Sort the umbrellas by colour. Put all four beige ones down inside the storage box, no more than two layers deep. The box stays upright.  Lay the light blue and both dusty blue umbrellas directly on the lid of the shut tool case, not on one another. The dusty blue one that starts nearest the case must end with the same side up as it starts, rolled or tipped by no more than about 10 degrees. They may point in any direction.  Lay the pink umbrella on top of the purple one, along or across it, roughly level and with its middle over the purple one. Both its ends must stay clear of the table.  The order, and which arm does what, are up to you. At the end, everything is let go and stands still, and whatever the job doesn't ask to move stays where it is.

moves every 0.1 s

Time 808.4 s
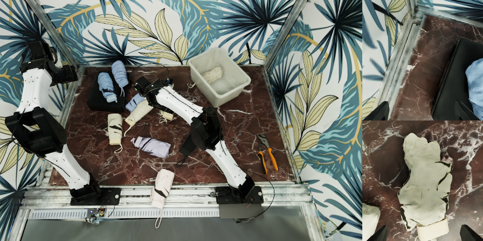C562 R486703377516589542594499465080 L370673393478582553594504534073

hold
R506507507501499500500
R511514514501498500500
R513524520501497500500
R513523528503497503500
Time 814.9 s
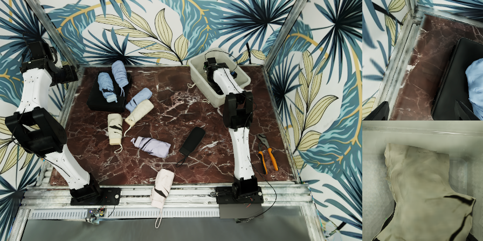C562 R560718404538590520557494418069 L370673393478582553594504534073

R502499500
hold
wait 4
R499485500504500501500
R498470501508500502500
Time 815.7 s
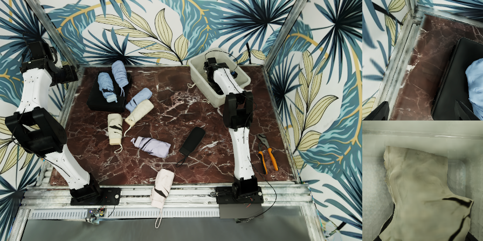C562 R561718404538590520557494418069 L370673393478582553594504534073

R496446504514501504500
R494420509522501505500
R491401514527501507500
R490397514529501507500
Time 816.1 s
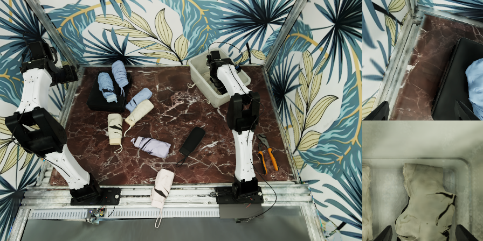C562 R560701405536587533556508418070 L370673393478582553594504534073

R490411513526502507500
R490425511522502507500
R490439510519501506500
R490444508517501505500
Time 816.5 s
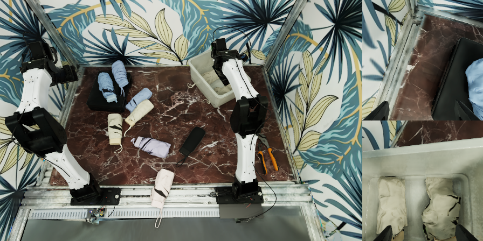C562 R560685409533582546554523419070 L370673393478582553594504534073

R490454504514500505500
R490461503512500504500
R491467501510500503500
R492471502509500503500
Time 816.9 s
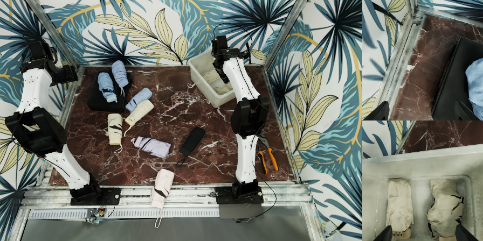C562 R559681409533581549554527420070 L370673393478582553594504534073

R493472502509500503500
R493472502509500503500
R494474502508500503500
R495481502506500502500
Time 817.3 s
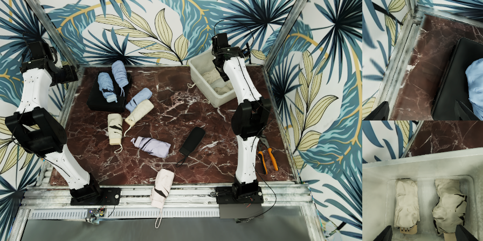C562 R558675409531578554553533422070 L370673393478582553594504534073

R498492502503500501500
R499501502
R500505501
R500506500
R500505500
R500505500
R500505500
R500505500
R500505500
R500505500
R500505500
R500505500
R500505500
R500505500
R500505500
R500504500
R500504500
R500504500 L516500494499505500500
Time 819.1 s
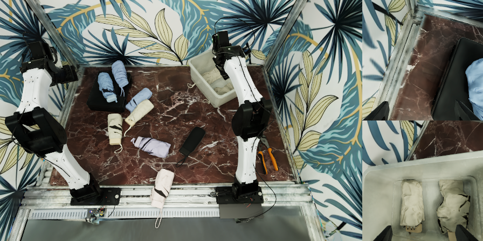C562 R557673410531577556553535423070 L370673393478582553594504533073

R500504500 L532500487498510500500
R500504500 L555499477497518500500
R500503500 L571487472499524501500
L580479468501527501500
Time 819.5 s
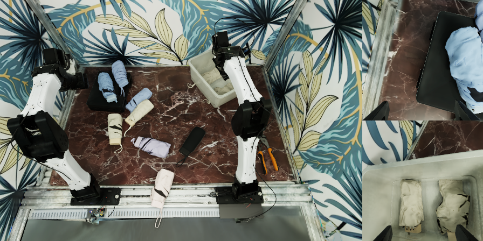C562 R557674410531577555553534422070 L386677386487586550598505517073

L581479467501528501500
L580490465498529501500
L579500463496529501500
L575515463495530501500
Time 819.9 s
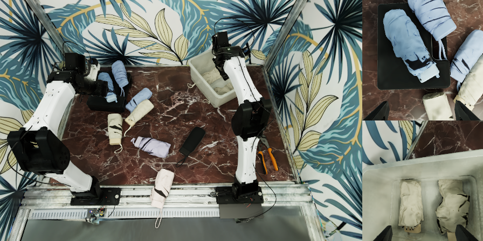C562 R557674410531578555553534422070 L412675377502587550599506487073

L572524462495530500500
L562535468496530500500
L555540476498530500500
L542540486500527499500
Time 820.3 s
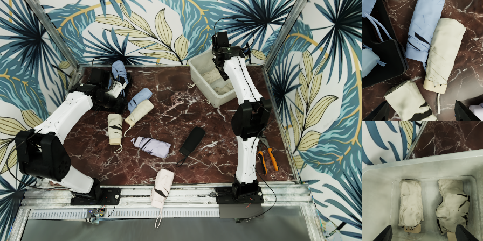C562 R557674410531578555553534422070 L432689366514592538590504457073

L534537493502523498500
L525531499503518498500
L520527501502515498500
L514515503503510498500
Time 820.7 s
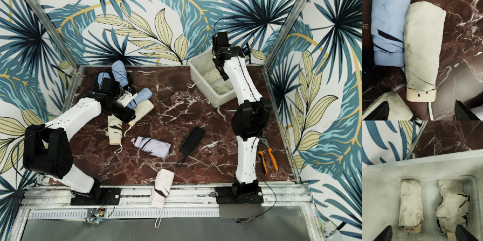C562 R557674410531578555553534422070 L438700364520592534582503443073

L510505504503507498500
L507500503503504498500
L507500501502504498500
L506500500501503498500
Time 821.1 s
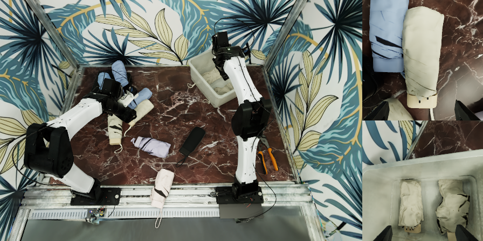C562 R557674410531578555553534422070 L439700365521591535580504441073

L505501499500503498500
L504501498
L503501499
L502501499
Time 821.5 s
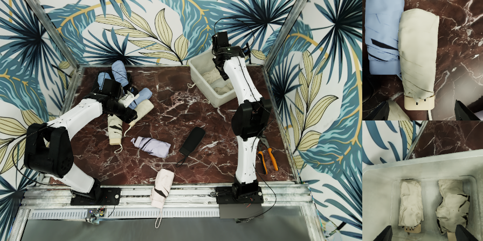C562 R557674410531578555553534422070 L440701365524591535579503439073

hold
hold
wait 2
L502510503
L504520506
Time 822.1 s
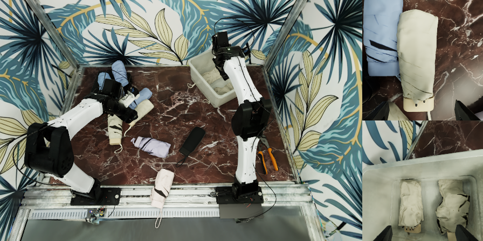C562 R557674410531578555553534422070 L440702365524591535579503438073

L506532509
L507537510
L506533512
L505526513503498500500
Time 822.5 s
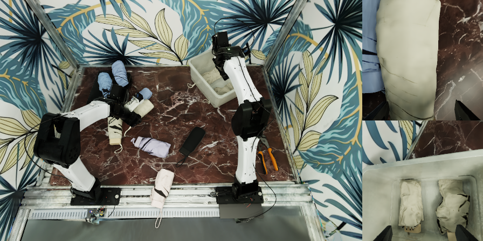C562 R557674410531578555553534422070 L442714366524592532578501437073

L503517513504497500500
L503513509503497500500
L501508506502497500500
L499503505501497500500
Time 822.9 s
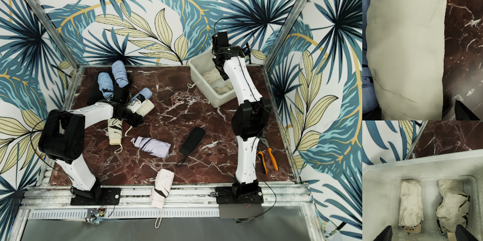C562 R557674410531578555553534422070 L444718368525591534578502437073

L498501504501497500500
L497500503500497501500
L497501502500497501500
L497501501
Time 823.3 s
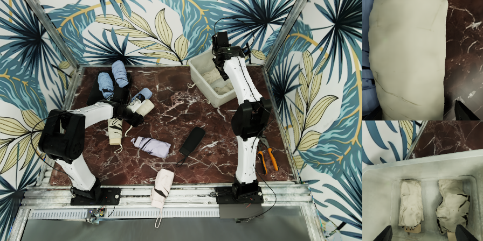C562 R557674410531578555553534422070 L444718369525591534578502437073

L497501502
L498500501
L498500501
hold
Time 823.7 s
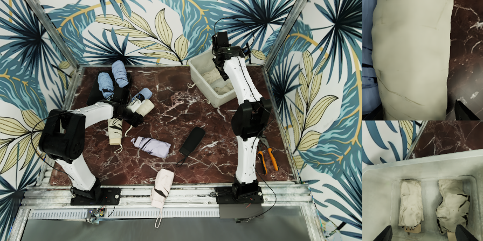C562 R557674410531578555553534422070 L443719369524591534579503439073

hold
hold
L500499501500500500460
L500499501500500500460
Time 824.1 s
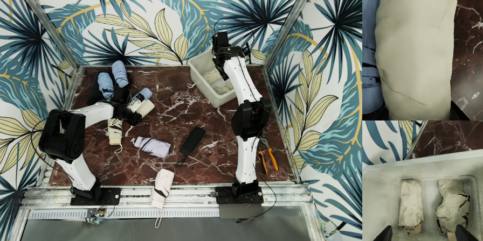C562 R557674410531578555553534422070 L443719369523591535579503439055

L501499500500500499460
L501499500500500499460
L501499500500500499460
L501499500500500499460
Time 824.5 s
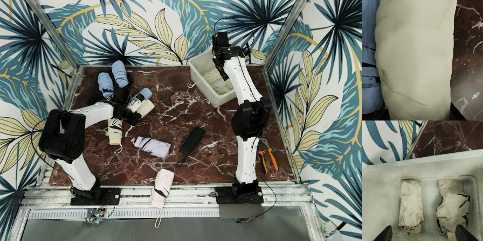C562 R557674410531578555553534422070 L443719369523591535579503439052

L501483500
L501467500
L513455499500495500490
L526445498502490499490
L551452498505481499490
